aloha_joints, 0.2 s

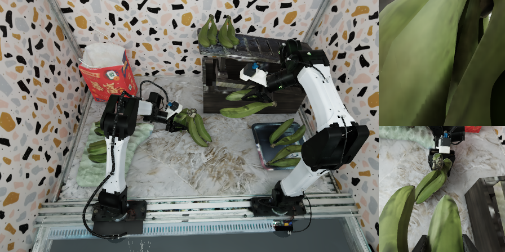R joints 2 95 103 -81 -44 -73, 328 -172 298, 18 71 -68, 98 -17 9, 35. L joints -14 134 81 -20 76 69, 382 43 48, -16 -96 -22, -99 15 6, 60. Camera -179 46 851, 56 -2 -83, -3 -100 0
[-0.241, 2.347, 1.422, -0.352, 1.335, 1.202, 0.65, 0.034, 1.656, 1.798, -1.413, -0.776, -1.272, 0.38]

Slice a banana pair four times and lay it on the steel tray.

[-0.241, 2.347, 1.422, -0.352, 1.335, 1.201, 0.58, -0.135, 1.628, 1.863, -1.326, -0.878, -1.010, 0.31]
